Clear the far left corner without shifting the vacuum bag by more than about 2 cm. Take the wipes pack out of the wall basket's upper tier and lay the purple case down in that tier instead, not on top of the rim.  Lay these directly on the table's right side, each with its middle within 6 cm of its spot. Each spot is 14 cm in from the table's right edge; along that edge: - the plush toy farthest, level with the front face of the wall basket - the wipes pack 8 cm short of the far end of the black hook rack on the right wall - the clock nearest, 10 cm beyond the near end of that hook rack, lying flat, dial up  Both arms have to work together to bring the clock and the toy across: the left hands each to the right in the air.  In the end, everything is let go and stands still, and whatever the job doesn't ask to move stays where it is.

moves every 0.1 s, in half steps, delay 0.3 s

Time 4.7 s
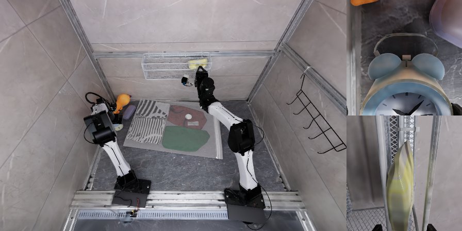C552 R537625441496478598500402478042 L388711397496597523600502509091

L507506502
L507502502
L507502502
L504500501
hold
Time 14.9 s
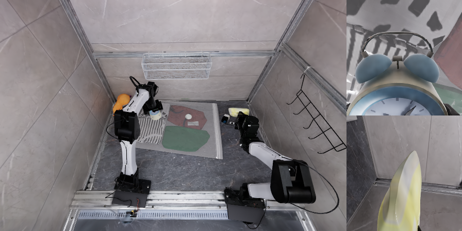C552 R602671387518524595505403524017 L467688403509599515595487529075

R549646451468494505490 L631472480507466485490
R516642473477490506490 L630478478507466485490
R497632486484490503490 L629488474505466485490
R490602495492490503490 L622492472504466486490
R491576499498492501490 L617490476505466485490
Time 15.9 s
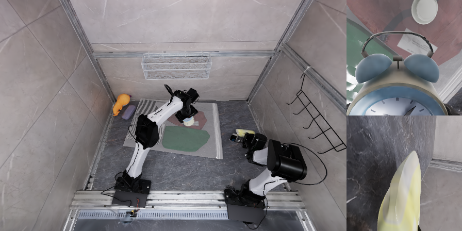C552 R621708374520544587509410543017 L521684387517597519583475550075

R493540486489498504490 L495486515506490498490
R493544486487498505490 L493486517506492498490
R492546484487498505490 L495486517506494498490
R493542486489498504490 L498488513506496498490
R493528487491498503490 L499492509
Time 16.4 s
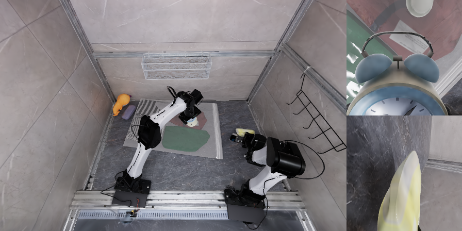C552 R621709375520542589508409541017 L525683387518596520579474555075

R498510494 L498496507
L500496506
L501496504
L501496504
L501496504
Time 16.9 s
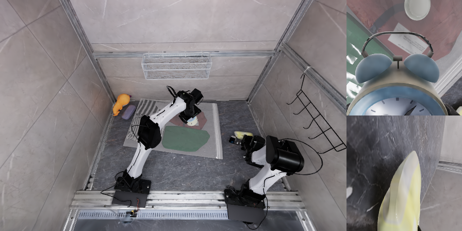C552 R620714373519546587509411546017 L525682387518596522578473556075

L501498504
hold
hold
hold
hold
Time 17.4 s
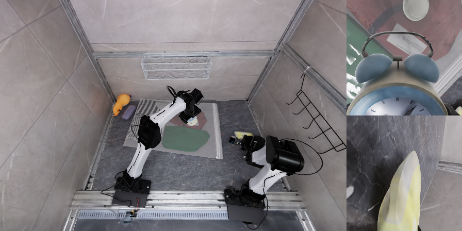C552 R620714373518547586509412546017 L525682388518596523578472556075

hold
R500492506489500504540
R502484512475500507540
R503476508457500511540
R499480496439500513525
R476506445437498514520
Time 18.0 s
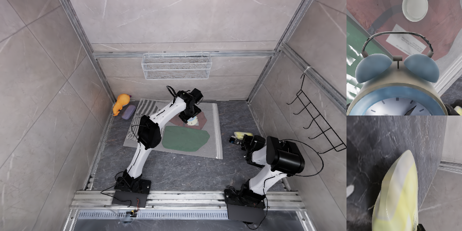C552 R620713373518549586510413548039 L525682388518596523578472556075

R455530395439496513509
R414520401461480505500
R382488442485464499500
R356458483508452493500
R348442502523448492500
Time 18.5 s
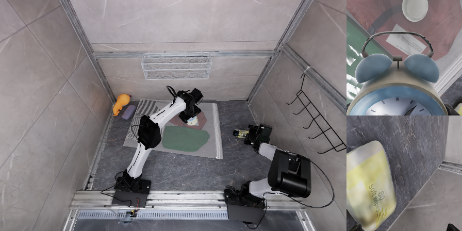C552 R620700372515563576512423562079 L525682388518596523578472556075

R345446499529446492500
R343446500535446490500
R341448494541446490500
R338448491547444488500
R340454480551446488500
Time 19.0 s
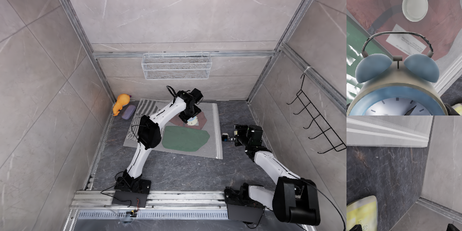C552 R591688369492554584489416553079 L525682388518596523578472556075

R341456471556446489500
R349466481554452490500
R358476494550460493500
R395482528539478495500
R429482550530492500500
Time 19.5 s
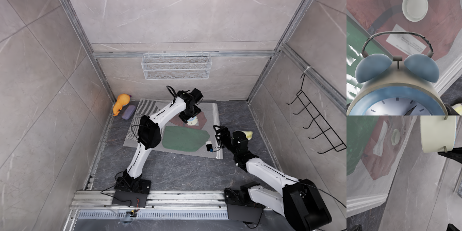C552 R557682364458533584468407520079 L525682388518596523578472556075

R467468550524502502500
R482458538521504505500
R494464519517504505500
R496480512510504503500
R498488511507504502500
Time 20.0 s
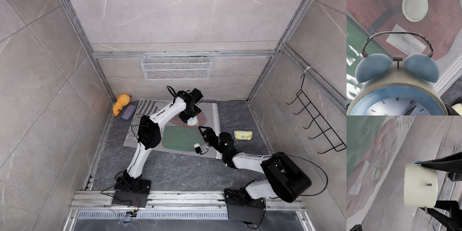C552 R539684367445523580463407502079 L525682388518596523578472556075

R498490511504504501500
R497494510
R498496505
hold
hold
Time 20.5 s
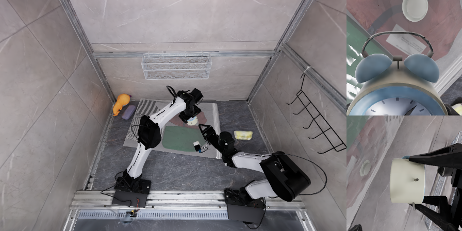C552 R539680369446519582464407497079 L525682388518596523578472556075

hold
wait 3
R489504517501498502500
R477506531
R468508547499498504500
R464502549500498506500
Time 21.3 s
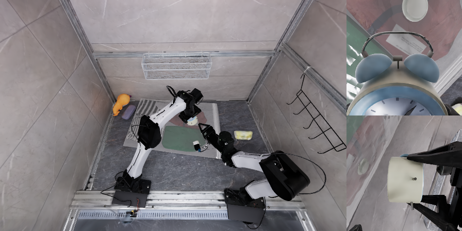C552 R538680370446518582464407497079 L525682388518596523578472556075

R467498545502498506500
R468498543502498506500
R471500538
R473504537
R483504523
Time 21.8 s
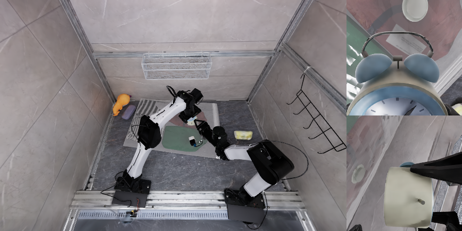C552 R532682379446518582464407497079 L525682388518596523578472556075

R491502512
hold
hold
hold
R499500498497500503460
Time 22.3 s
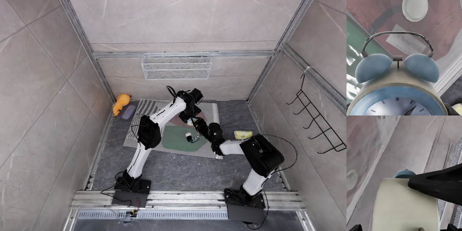C552 R529683385445517582465407496079 L525682388518596523578472556075

R499500498497500503460
R499500498499500503460
R499500498499500503460
R499500498499500503460
R499500498499500503460
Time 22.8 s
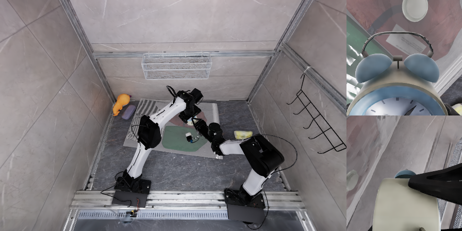C552 R529683385446517582465406497049 L525682388518596523578472556075

hold
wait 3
L500498500502500499517
L500498500502500499517
L500498500502500499515
L497500497
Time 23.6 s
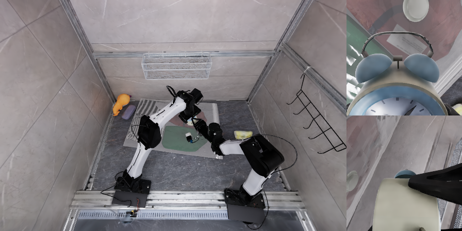C552 R528683385445517582466406497049 L525682388518596523578472556075

L494502494
R500498500502498495490 L494502494
R500500500502498495490 L489476487
L485446482
R514496485503502497490 L451426492504504505500
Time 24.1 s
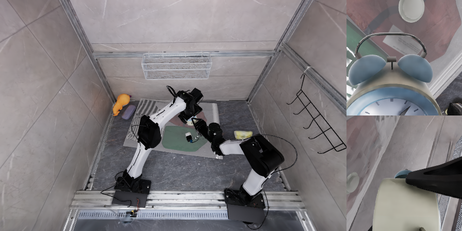C552 R528683385445517582468405499049 L525682389519595524578471556090

R527492469 L421416504509506507500
R560484464503518503490 L376452533514510516500
R584458468507534508490 L347488560518514521500
R608444494509554514490 L333522573520518527500
R623444512510570518490 L341534583524522527500
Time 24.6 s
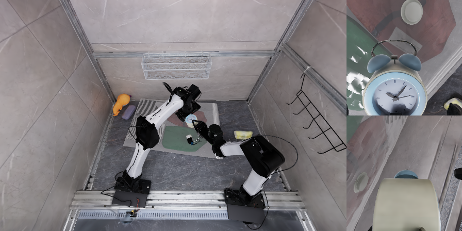C552 R530687382446521581464407501049 L519673389519595526578470554090

R635456516507580521490 L349530584528526524500
R648466512505586520490 L353520583531528523500
R656468498505588521490 L352510579533528522500
R659464489507590521490 L349506576533528522500
R660472474505590521490 L346508569533528522500
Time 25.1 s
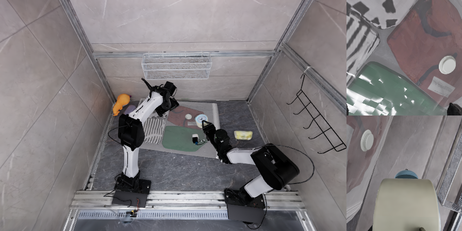C552 R547682379472517594469405508049 L485678400508595532585477548090

R660478461503590520490 L345510565531530523500
R657486445503590520490 L343512555531530521500
R654490431502590518490 L346508552531532521500
R647496417502590516490 L348508543533532522500
R643500407500592517490 L348504538533532522500
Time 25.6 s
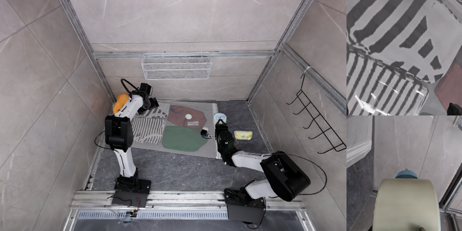C552 R572677376519514597485403517049 L450684410500590544591482537090

R635502396499592515490 L349504529534534524500
R627504386498592513490 L348502526536534524500
R614496378500592513490 L347508517536536525500
R606494368501592510490 L348514513537536527500
R597496358500590506490 L362530525535536528500
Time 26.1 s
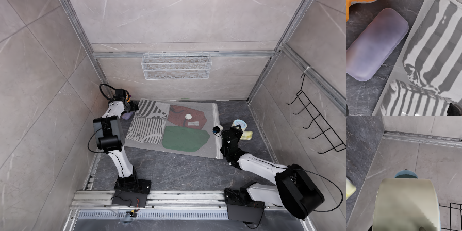C552 R595676362561519577505402520049 L415690413494584555596489527090

R598498343497592503490 L378552538530536525500
R593492342496588499490 L428570561521532518500
R589474344496584495490 L465570576515526512500
R575460368499568492490 L490530569516520509500
R559454395500552487490 L500498555516514509500
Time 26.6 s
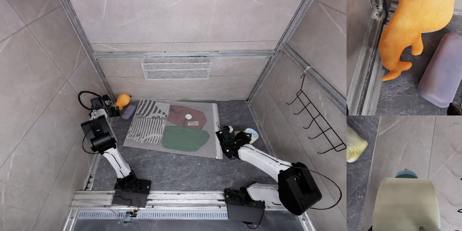C552 R605680350582529549525404516049 L383695412491572568599499515090

R542454422497536486490 L505486539515512507500
R530458447495520485490 L505490532512510504500
R522462465491510486490 L505492528510510503500
R517466477489504487490 L507496525507508502500
R517468481487502488490 L507500521504508501500
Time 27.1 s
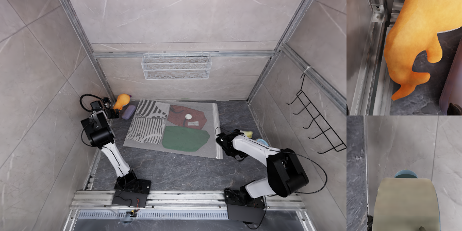C552 R613680335592531523531405504049 L379703417492570571600502509090

R516470484487502488490 L507508513
R514472485487500488490 L506514504
R510474486487498488490 L502510499
R509478488487496488490
R506482494490496489490
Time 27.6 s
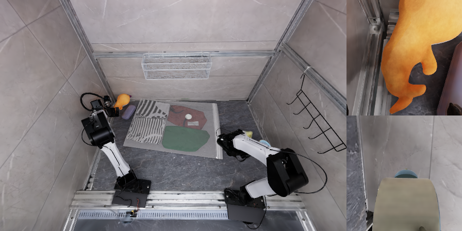C552 R614678333593530520531405501049 L380701421494567574600503505090

R505486496493498492490
R503492497496498495490
hold
hold
hold
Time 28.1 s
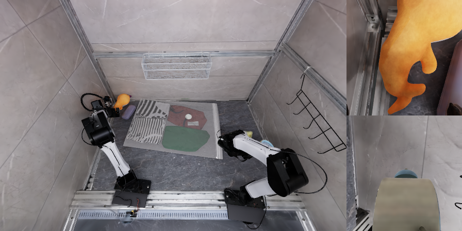C552 R615676332594527519526404507049 L380702421495568574600502505090

hold
hold
R496526499498494505490 L500510506500498500482
R493548498496488508490 L500522513500498500482
R489576498496480512490 L500536523500498500489
R485594501495476515490 L499546528
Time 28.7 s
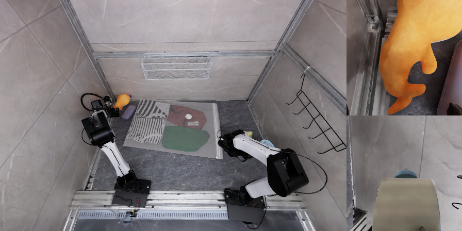C552 R616675332595526520525403507049 L380702421495567574600502505082

R477604508496472518490 L497546529
R474610516497472522490 L495538527
R471606519497474522490 L490528527503494501500
R471598521500476523490 L490524525503494503500
R472582523503482520490 L489524523503494501500
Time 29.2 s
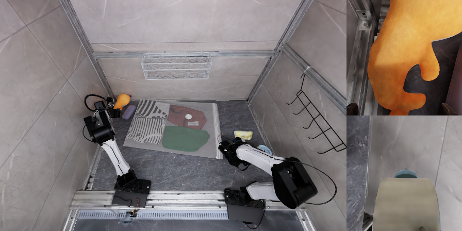C552 R616689328590531530527405515049 L382710425497568573600502503072

R476572523504486518490 L491528522503494501500
R478562522505490515490 L491528522501494502500
R481562517504492511490 L492528520501494502500
R484546514504494511490 L492520513500494500500
R485534512504496511490 L493512509500494500500
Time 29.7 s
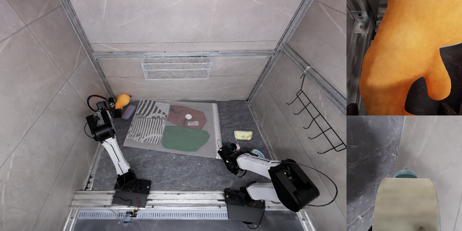C552 R614701329586536537531407519049 L381714429496568574600502503072

R487522511504496511490 L492508503500494500500
R488520508501496510490 L494506502
R489520506501496508490 L494508500
R489520504501498508490 L494508500
R491518503500498506490 L496508499
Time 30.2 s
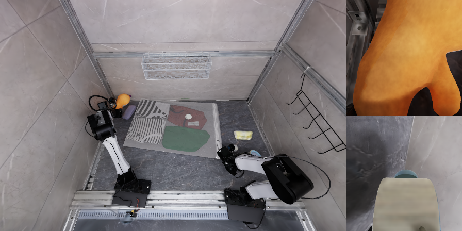C552 R614705330585537538532407519049 L381716431496567574600503503072

R494514502 L497508499
R496506501 L500506500
hold
hold
hold
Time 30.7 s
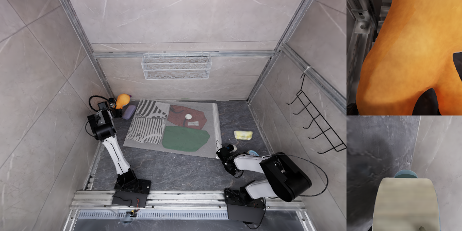C552 R612708331583539539535408519049 L380717431494567574600503506072

hold
hold
R502498499498500501537 L501502497500500500460
R502498499498500501538 L501502497500500500460
R502498499498500501532 L501502497500500500460
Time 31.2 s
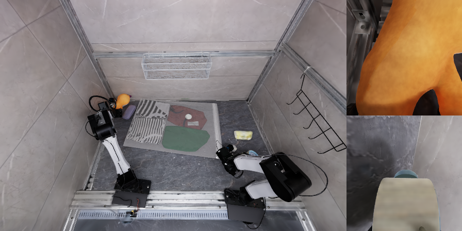C552 R612708331583540540535408518049 L380717431494567574600503506072

L501502497500500500460
L501502497500500500460
L501502497500500500460
hold
R505498502494500508500
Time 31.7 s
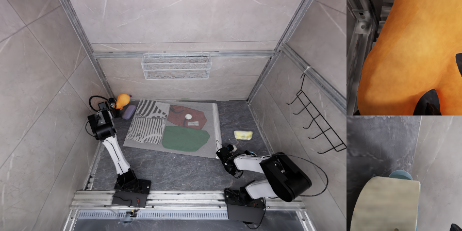C552 R612708331583540540535408519085 L380717431493567574600503506048

R512494504491500518500
R510498505485500531500 L501474496501500497490
R504508505480498539500 L502446493504500499490
R493524505469494551500 L501408491506502500490
R485528505466492561500 L502370487510502499490
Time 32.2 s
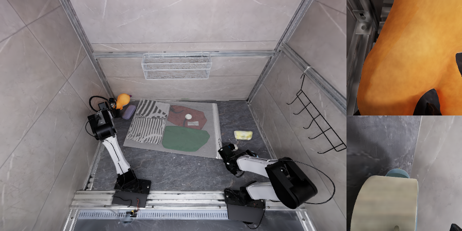C552 R614706331581544538539410519085 L380717431493567574600504506048

R457518498472490554500 L526340484525512506490
R430512486480488545500 L554320483538524512490
R419474480483490531500 L603342473549544519490
R429436472489498523500 L633368475560560528490
R448388478494504519500 L663390475567574534490
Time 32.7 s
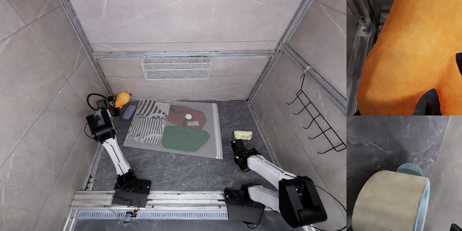C552 R614708330567569529562428530085 L383708428495567574600502505048

R461364480495506517500 L673394480573580538490
R444378503488502525500 L669384481580580540490
R420402526481496536500 L666370478584580541490
R394434548477490548500 L668368473587580542490
R377454560477488557500 L671374468586580540490
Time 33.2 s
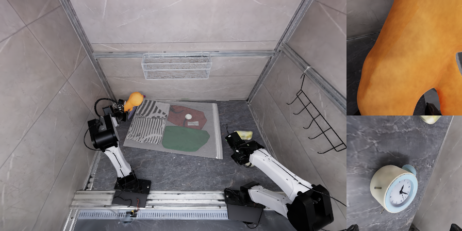C552 R601689331555577532569436534085 L410699418518549585595512472048

R364460567480484564500 L673384461586580540490
R356458572481482568500 L673396454583578539490
R350456574481480568500 L671402449583578537490
R347454572482478570500 L669408445582576535490
R345452571482478570500 L666416442580576534490
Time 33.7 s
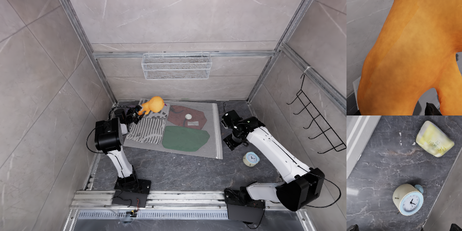C552 R583672344530591528581460542085 L444689411554523581569544442048

R344450569480478571500 L665428438577574532490
R343448567480478571500 L663438439574574531490
R345448565480476571500 L660438444574574529490
R350470557479478567500 L653450447567570529490
R353490547479480562500 L647468447559568530490
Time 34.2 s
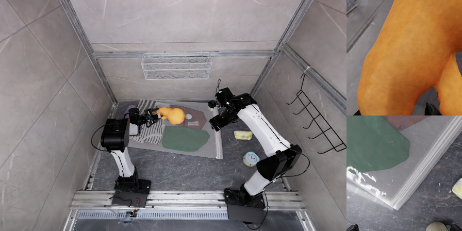C552 R557661362491597523585495552085 L479681401585509552528576442048

R381524525482484545500 L620484454547556526490
R402546511485488531500 L594498461535546522490
R431534503491492522500 L548510475518528515490
R452516508496496518500 L518512485508516510490
R464498513502498516500 L501504491501510504490
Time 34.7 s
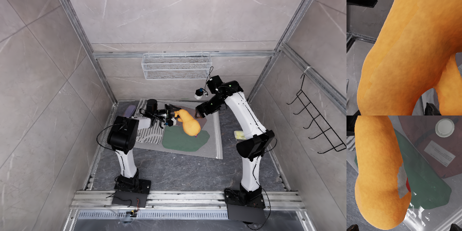C552 R533659374460591512576526559085 L512671391598512513492597476048

R470496512501498515500 L497494497501508502490
R474498509500498513500 L497488499502506499490
R475498509500498513500 L497484499501506497490
R477500508500498511500 L499486498
R483502506498498507500 L499490498
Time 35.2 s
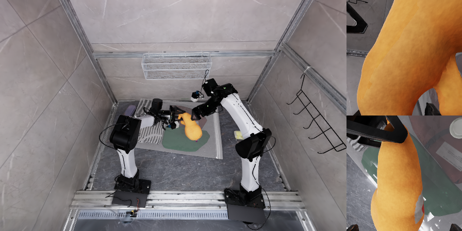C552 R530661374457590511575529560085 L514675389598517508485597479048

R489506504 L499494498
R494506502
hold
R500494500
R502494499
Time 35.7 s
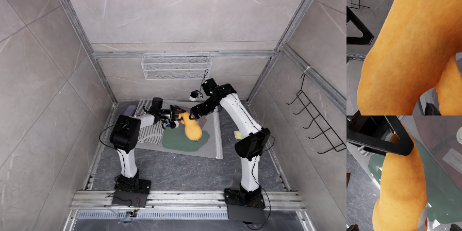C552 R527662375453588510573533560085 L515673388599515505486597480048

R502494499
hold
hold
hold
hold
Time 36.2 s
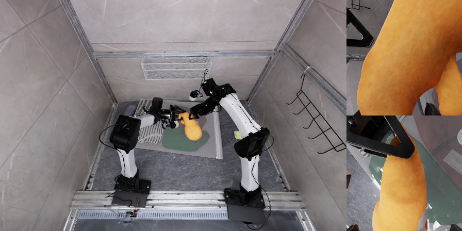C552 R527661375452587510573533560085 L515673388599515505486597480047

hold
R503502497
R492524494494504502500
R482546490487508507500
R471562491487510507500
R463554498493508509500
R460534508504506511500
R460526512508504512500
R472510512510504509500
R482492510510504509500
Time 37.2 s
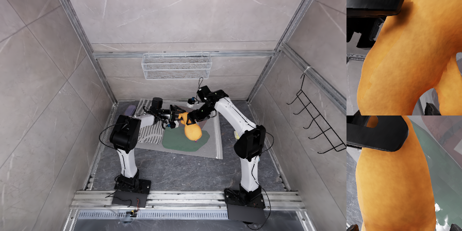C552 R524674373454589502575538554085 L515673388599515505486597480047

R493482509509502507500
R498484505506502506500
R500484500506500504500
R501484497504500505500
R501486497
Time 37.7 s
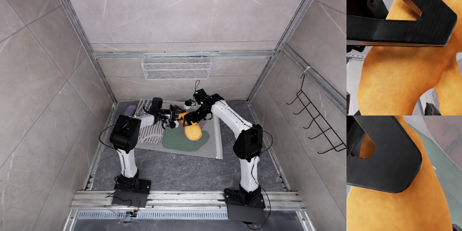C552 R519679374452587505575539553085 L515673388599515505486597480047

R502488499
R501492502
hold
hold
hold
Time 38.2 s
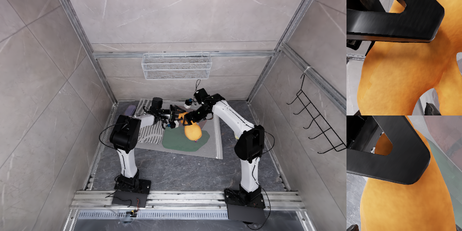C552 R519677374450586506574539554085 L515673388599515505486597480047

R502502499499500498460
R502504499499500498460
R499502498500500500460
R502502499500500500460
R500502500500500500460
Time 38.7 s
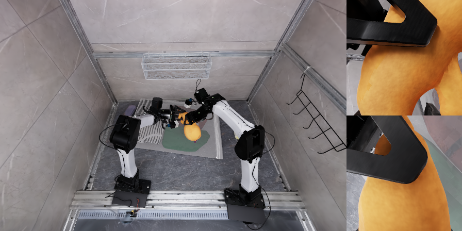C552 R519676374450586506574539554063 L515673388599515505486597480047

R500502500500500500460
hold
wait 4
L502500499500500500523
L502500499500500500523
L502500499500500500521
